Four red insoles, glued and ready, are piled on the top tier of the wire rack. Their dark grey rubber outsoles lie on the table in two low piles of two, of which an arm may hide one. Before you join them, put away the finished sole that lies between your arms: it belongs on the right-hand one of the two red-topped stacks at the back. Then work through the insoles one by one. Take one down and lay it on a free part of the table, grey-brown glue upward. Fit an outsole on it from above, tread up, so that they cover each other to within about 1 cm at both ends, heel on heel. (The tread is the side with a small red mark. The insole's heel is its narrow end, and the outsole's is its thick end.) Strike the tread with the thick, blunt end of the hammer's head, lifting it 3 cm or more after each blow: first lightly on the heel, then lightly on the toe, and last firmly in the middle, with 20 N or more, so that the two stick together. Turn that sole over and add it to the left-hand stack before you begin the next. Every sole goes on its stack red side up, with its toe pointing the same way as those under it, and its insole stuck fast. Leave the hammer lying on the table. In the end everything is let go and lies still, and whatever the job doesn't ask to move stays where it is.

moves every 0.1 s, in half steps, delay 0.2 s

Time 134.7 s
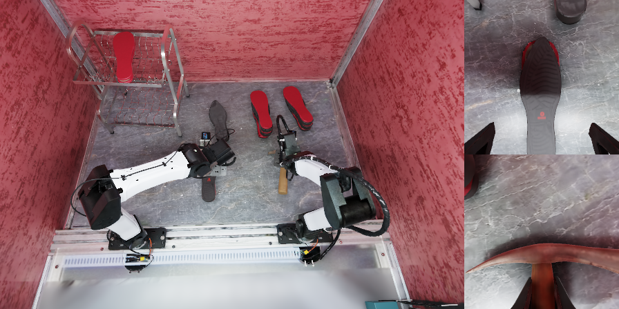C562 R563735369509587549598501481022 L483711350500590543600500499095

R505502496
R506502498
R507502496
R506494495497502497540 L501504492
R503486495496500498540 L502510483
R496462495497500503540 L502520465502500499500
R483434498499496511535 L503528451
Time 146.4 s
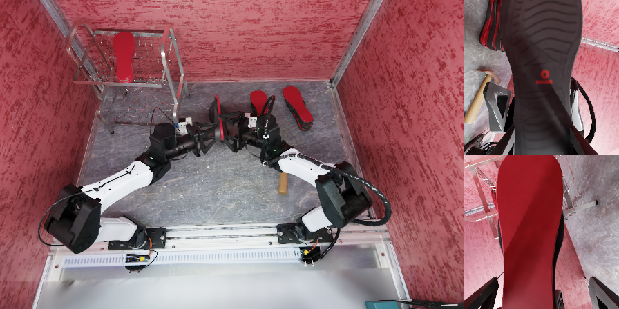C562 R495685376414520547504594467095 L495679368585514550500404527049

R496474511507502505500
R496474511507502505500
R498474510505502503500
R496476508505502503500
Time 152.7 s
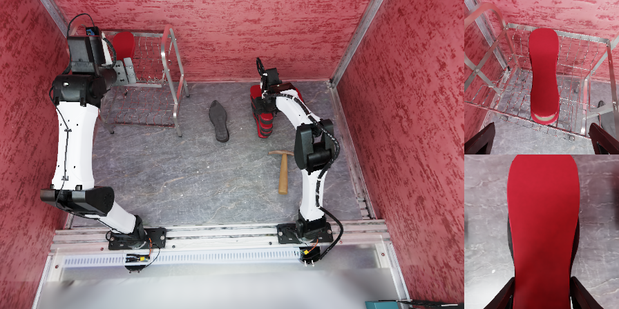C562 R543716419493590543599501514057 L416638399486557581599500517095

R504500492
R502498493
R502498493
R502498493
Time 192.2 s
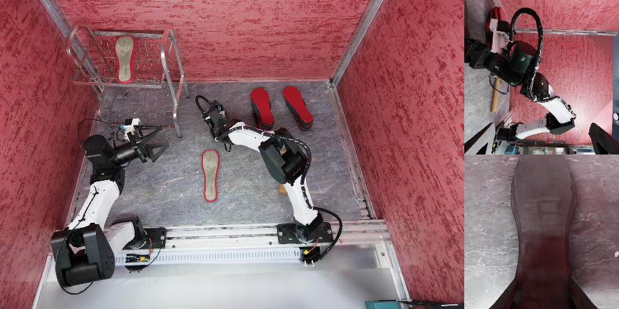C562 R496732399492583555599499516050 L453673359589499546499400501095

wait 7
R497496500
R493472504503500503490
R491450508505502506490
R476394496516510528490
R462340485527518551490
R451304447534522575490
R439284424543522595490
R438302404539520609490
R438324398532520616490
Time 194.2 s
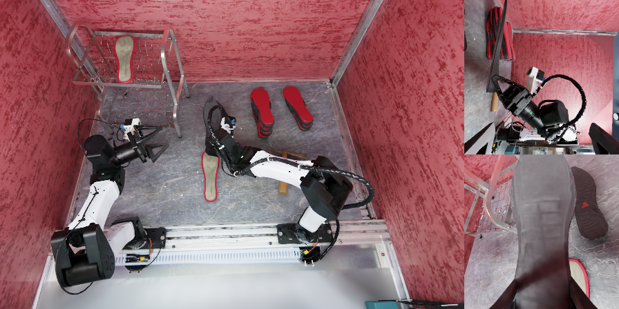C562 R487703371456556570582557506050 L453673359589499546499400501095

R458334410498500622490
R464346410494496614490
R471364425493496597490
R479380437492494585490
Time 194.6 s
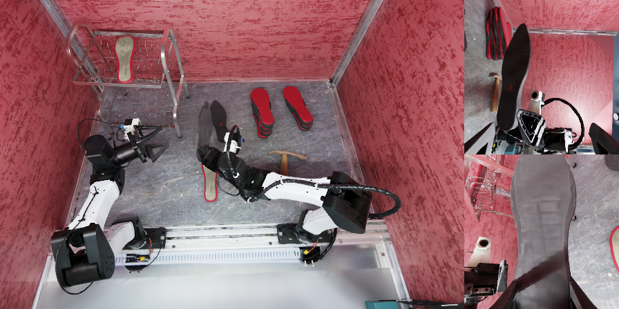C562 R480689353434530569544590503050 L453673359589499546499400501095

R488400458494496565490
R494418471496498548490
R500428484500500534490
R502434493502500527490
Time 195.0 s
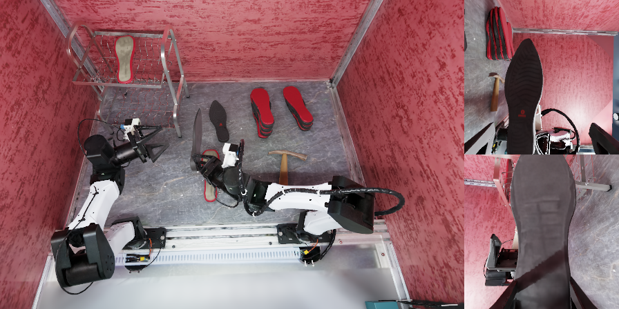C562 R476682342425513565515599498050 L453673359589499546499400501095

R503438497505500522490
R504442499507500520490
R504444499507500518490
R503446497507500518490
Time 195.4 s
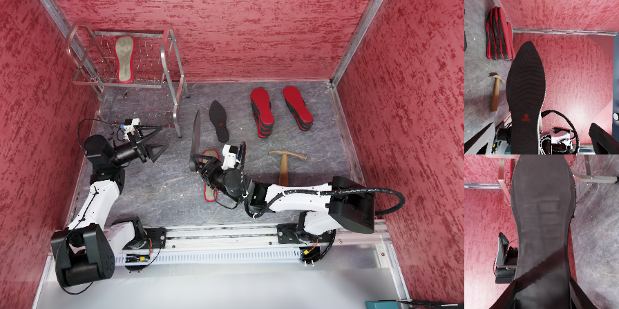C562 R476680341424510565510599495049 L453673359589499546499400501095

R502450499506500516490
R500464500505500512490
R497480500502500506490
R497488500
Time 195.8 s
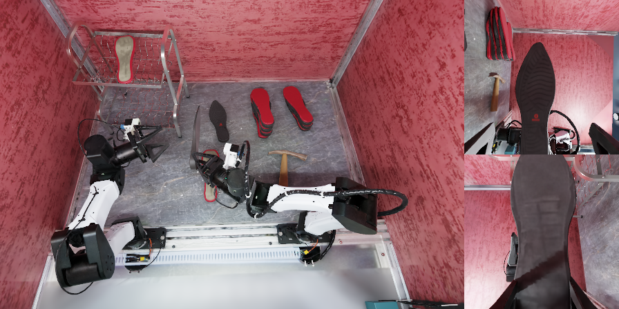C562 R476675341424504565503600497049 L453673359589499546499400501095

R497492500
R497492500
R497494500
R497496500
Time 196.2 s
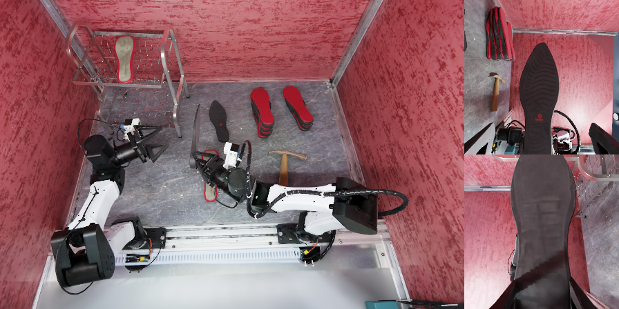C562 R476674341424503565502600498049 L453673359589499546499400501095

hold
hold
hold
R499504498
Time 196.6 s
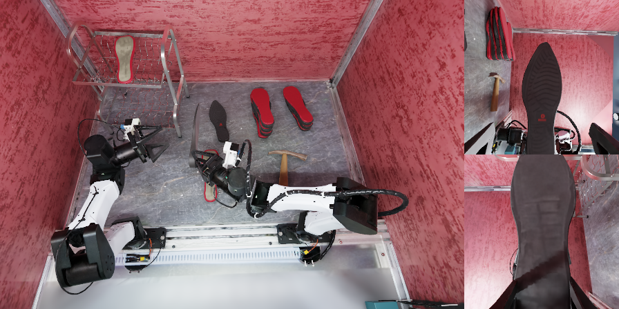C562 R476673341424502565501600498049 L453673359589499546499400501095

R500504500
R500504500
R500504500
hold
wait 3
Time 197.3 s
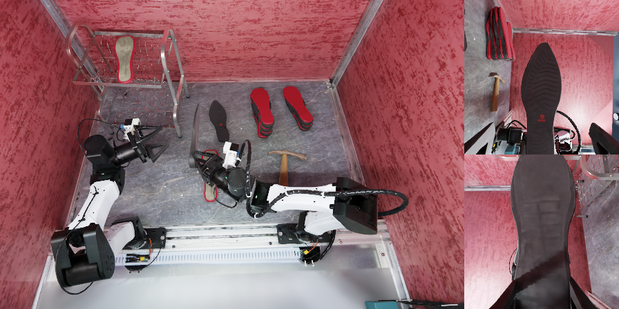C562 R476673341424502565501600498049 L453673359589499546499400501095

hold
L512502493
L524502485501498502500
L547504469503498500500
L568512456503496500500
L573518460503496500500
L568518472502492499500
L557518497500490500500
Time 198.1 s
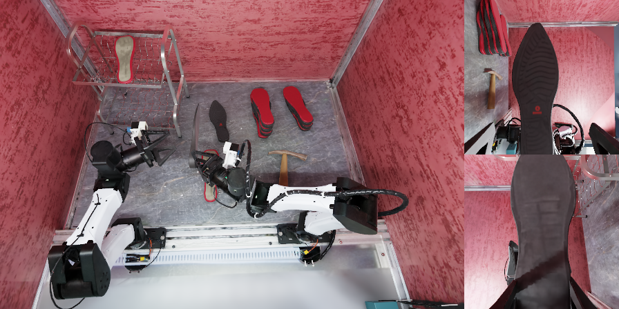C562 R476673341424502565502600498049 L461670352590497544499400496095

L550520510497488503500
L544518521497488503500
L539516525497488503500
L531512524500490503500
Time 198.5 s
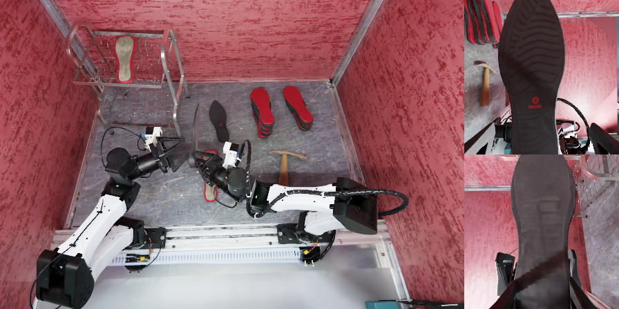C562 R476673341424502565502600498049 L473671348591496542498400495095

L524502519504492502500
L514490514508494501500
L508484509511496501500
L504480507513498500500
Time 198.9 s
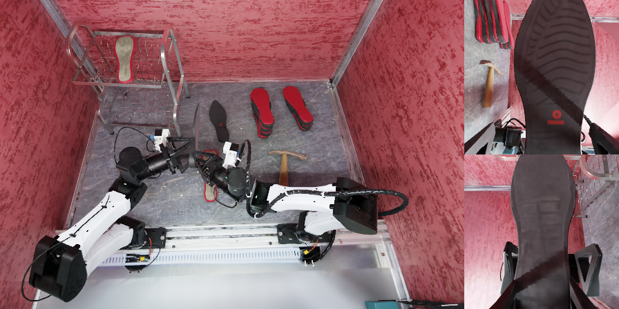C562 R476673341424502565502600498049 L478676350589500545500400502095

L505480506511498501500
L505482503510500499500
L505484503510500499500
L504490502508500501500
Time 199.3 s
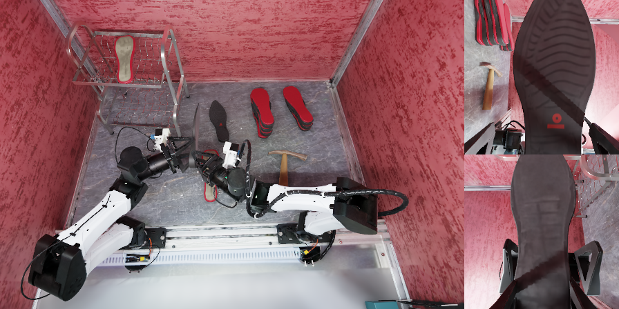C562 R476673341424502565502600498049 L478675351589500546500400501095

L504494502
L501494502
L500496500
hold
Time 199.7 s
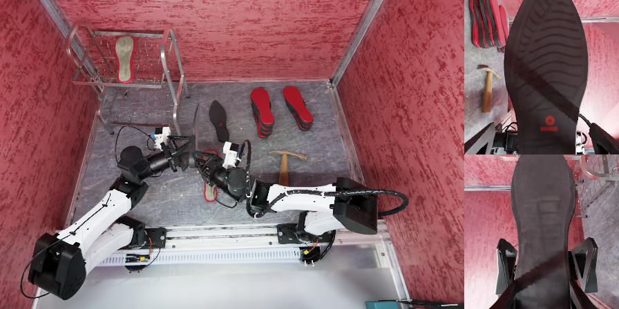C562 R476673341424502565502600498049 L478674351589499546500400497095

hold
hold
L500502500499500498460
L500502500499500498460
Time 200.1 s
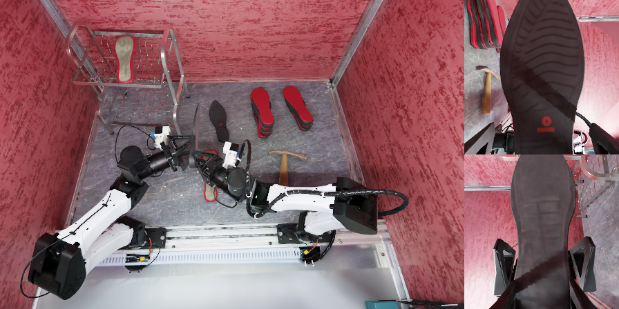C562 R476673341424502565502600498049 L478673351589498546500400496095

L500502500499500498460
L500502500497500500472
L500504500497500500474
L500504500497500500475
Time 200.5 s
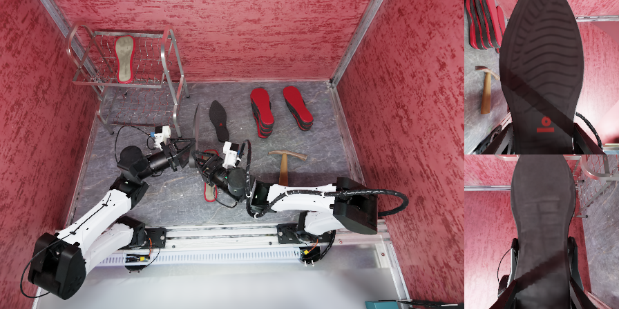C562 R476673341424502565501600498049 L478673351589498546500400496058

L500504500497500500475
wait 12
R500502500500500500540
R500502500500500500540
R500502500500500500533
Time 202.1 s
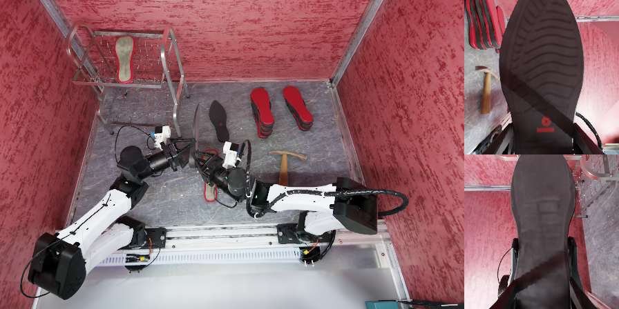C562 R476673341424502565501600498056 L478673351589498546500400496058

R500502500500500500508
hold
hold
hold
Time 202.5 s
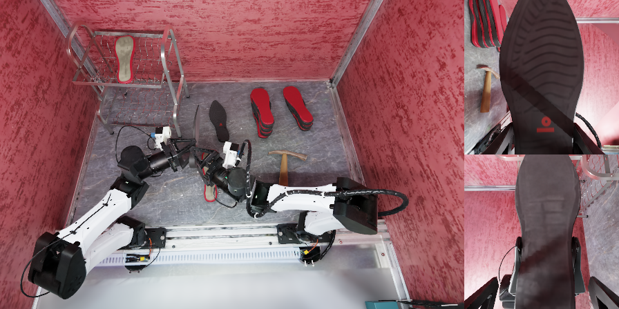C562 R476673341424502565501600498094 L478674351589499546499400498058

hold
R516504500
R531506500
R562516493499500493500 L483508501498498504490
R582530489498502486500 L465518505492494506490
R611552493502510459500 L466562500475482529490
R626572498504518436500 L475604492457474552490
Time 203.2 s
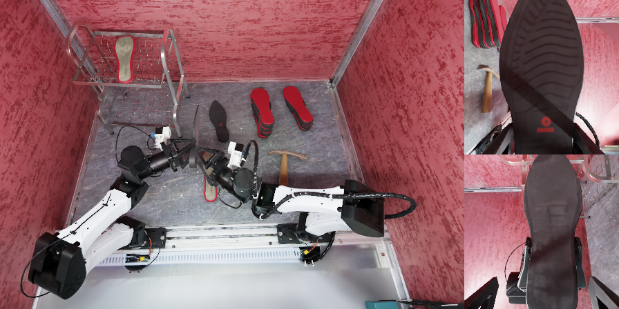C562 R482671340424500565499600499094 L477674352588500547500400498058

R634594511504522411500 L496626480450476578490
R634618520501526395500 L506626479452480595490
R634638526494526380500 L506616482465488608490
R636632525491524377500 L498612486476494614490
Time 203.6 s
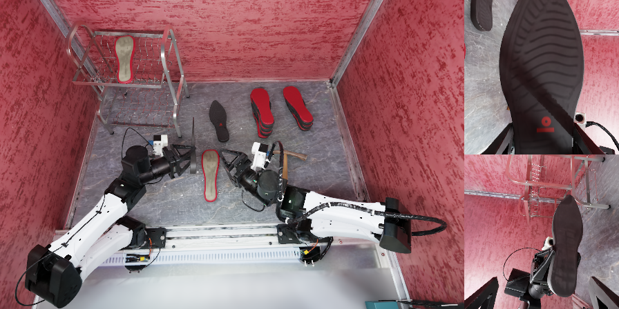C562 R500672339430510571517598504094 L476687349581528552523404515058

R643616521484518381500 L491606486487502615490
R653608518479514382500 L488594489497508615490
R659606516470508387500 L494580492506516610490
R658604508460502390500 L497570497512522608490
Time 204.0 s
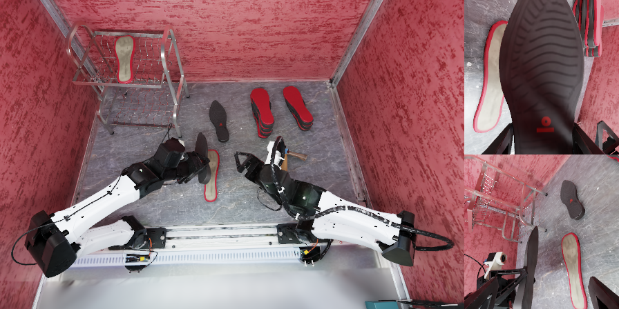C562 R519686345453543578564577496094 L482702345556571543569432524058

R648600502452496402500 L507562502516524591490
R635592496445492413500 L512556505520524577490
R613580492445488431500 L504560505518518558490
R593564490449486446500 L495566504514514548490
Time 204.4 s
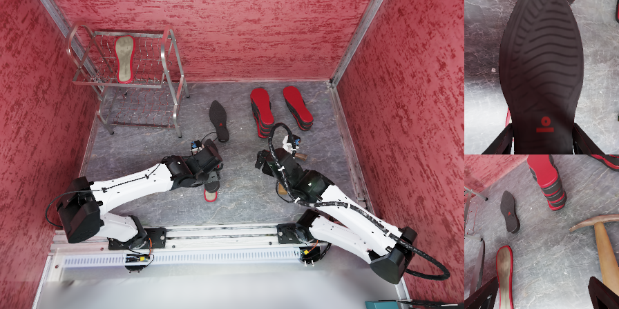C562 R543697351488568572591537481094 L487715343523589540595471509058

R564546486458486462500 L478558502508506538490
R545530486468488474500 L466550500503500529490
R524516485479490484500 L467532501502498522490
R514510486487494490500 L470520502501496517490
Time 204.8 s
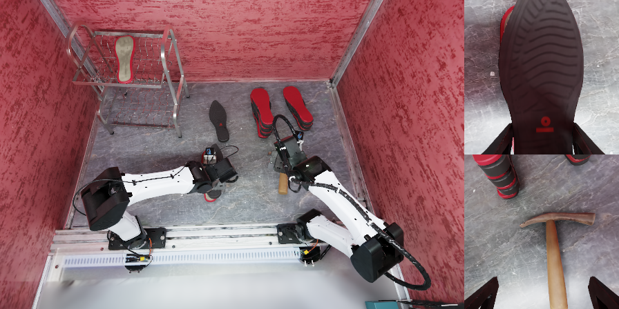C562 R558707352507584554597506477094 L488725342508590542600492498058

R507508486489496493500 L478512502503496513490
R507506486492500496500 L481510503502496512490
R507506486492500496500 L480510501502496512490
R507506486492502496500 L480510501502496512490
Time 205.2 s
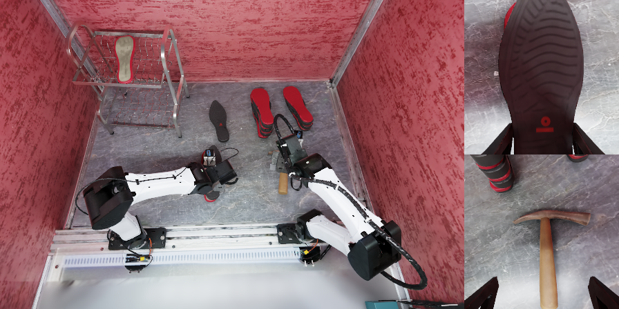C562 R559708352509585552598502481094 L487727342505591542600495498058

R507504489493502498500 L482510500501496510490
R505504493 L483508498499498508490
R502502496 L487506497498498507490
L492504496
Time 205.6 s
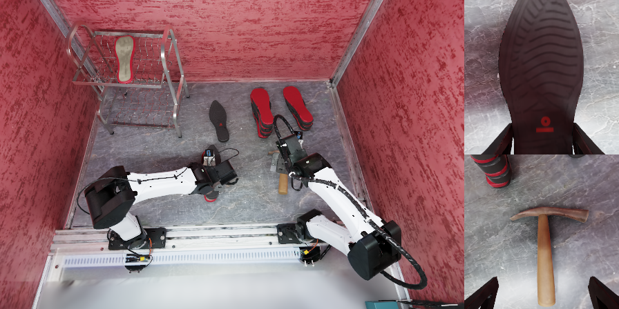C562 R560708350510586549598500481094 L486727342502590543600498499058

L495502497
hold
hold
L503498500
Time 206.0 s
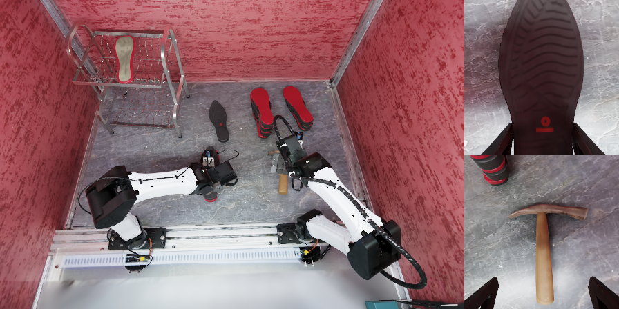C562 R560708350510587548598499481094 L484728342499590543600501499058

L504498502
L504498502
L504498502
L504498502
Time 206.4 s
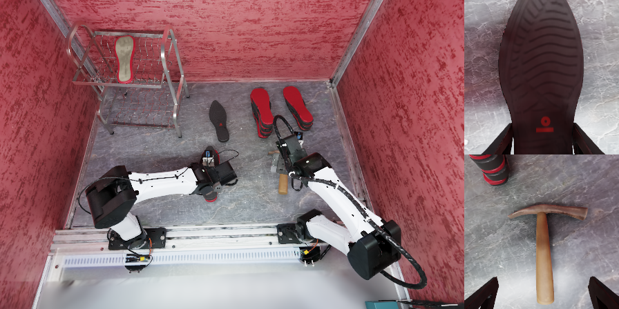C562 R560708350510587548598499480094 L484728342499591542600501499058

L504498502
L504498502
L504498502
L503498500
L504498502
L504498502
L504498502
L509508505502502496490
L515520511503504495490
L515528511503504495490
L506532508
L494534499498504501490
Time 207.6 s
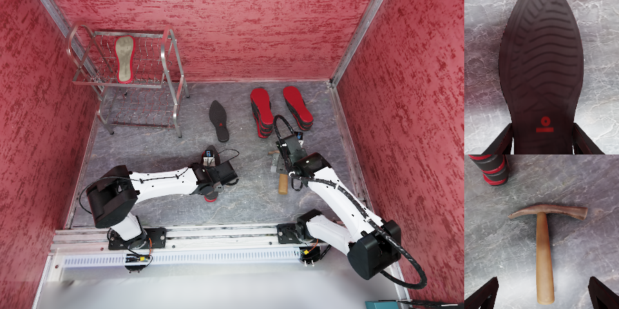C562 R560708350510587548598499480094 L486729343501590544600499499058

L486532496497504505490
L488526495497504505490
L491520495497504505490
L492514496
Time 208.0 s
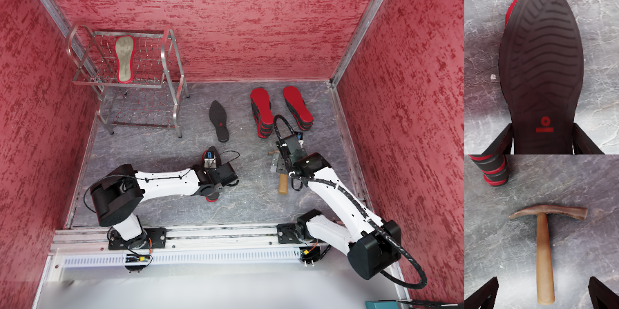C562 R560708350510587548598500480094 L486732343502590544600499499058

L492514496
L492514496
L492514496
L492512496
L495508497
